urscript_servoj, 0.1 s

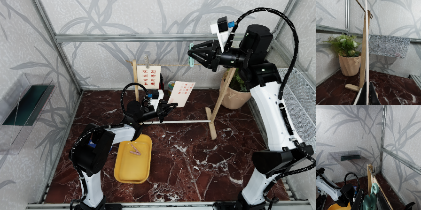R joints 13 103 130 -28 -61 1, 389 -69 545, 29 96 -1, 95 -30 -5, 20. L joints -27 109 59 64 47 -16, 382 -30 275, 26 -95 16, -96 -24 10, 1. Camera -123 50 886, 64 0 -77, -1 -100 0
servoj([0.2198, 1.8000, 2.2669, -0.4836, -1.0586, 0.0227]) # right
rq_move(200) # right
servoj([-0.4706, 1.8984, 1.0319, 1.1254, 0.8119, -0.2829]) # left
rq_move(252) # left

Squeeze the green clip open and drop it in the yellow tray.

servoj([0.2775, 1.6370, 2.1077, -0.5674, -0.9862, -0.0395]) # right
rq_move(205) # right
servoj([-0.4924, 1.7964, 0.9404, 0.9681, 0.7457, -0.1432]) # left
rq_move(255) # left
